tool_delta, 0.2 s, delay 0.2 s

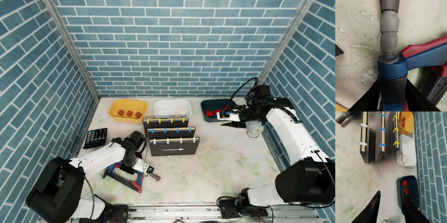R 267 563 420, -57 75 34, -3 -43 90, 45. L -168 768 269, 0 100 5, -38 5 -92, 47. Camera 800, 0 77 64, 100 -1 0

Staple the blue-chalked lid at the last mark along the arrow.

R500500500500500500499 L500518530491500500461
